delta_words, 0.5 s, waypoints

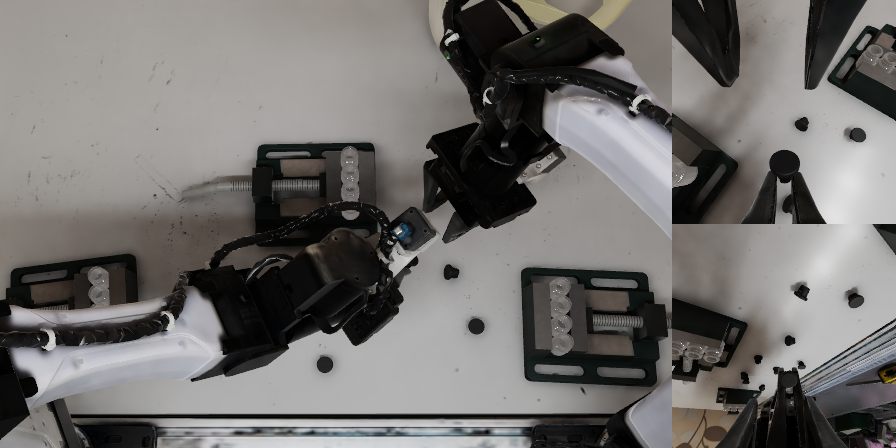R 106 741 265, -33 92 -23, 50 -4 -87, 32. L 58 793 225, 63 66 41, 54 0 -84, 10. Camera 878, -1 94 33, 100 1 0

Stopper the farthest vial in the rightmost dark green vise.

R left 5 up 4 tipaway 1 tipleft 1 open 1 L right 18 up 34 away 22 tipaway 6 cw 3 tipright 9 close 10
